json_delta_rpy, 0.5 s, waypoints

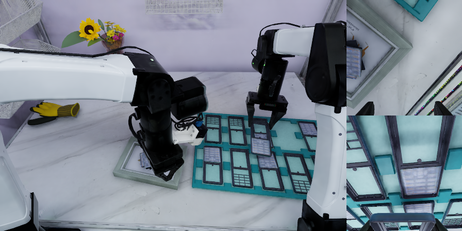R 338 -267 75, -29 6 -95, -19 -98 0, 54. L 149 19 117, -1 -2 -100, -87 -50 2, 60. Camera -148 -32 558, 73 5 -68, 5 -100 -2

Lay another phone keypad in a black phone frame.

{"right": {"position": {"x": 35.5, "y": -61.1, "z": -9.0}, "rotation": {"roll": -0.2, "pitch": 0.9, "yaw": 3.6}, "grip": 0.42}, "left": {"position": {"x": 17.6, "y": 11.9, "z": -14.2}, "rotation": {"roll": 1.0, "pitch": 0.0, "yaw": 14.4}}}
